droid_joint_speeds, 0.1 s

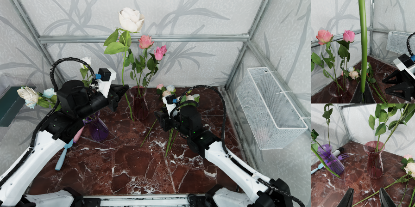R joints 32 66 51 0 -9 6, 326 -73 281, 72 63 -28, 62 -77 -15, 39. L joints -29 72 79 -14 18 3, 327 58 434, 66 -74 -10, -75 -67 -2, 3. Camera -114 -51 882, 63 -1 -78, -2 -100 0

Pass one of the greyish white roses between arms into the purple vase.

[-0.14, 0.33, 0.32, -0.42, 0.06, 0.04, 0.57, 0.17, -0.04, 0.27, -0.30, -0.30, -0.02, 1.00]
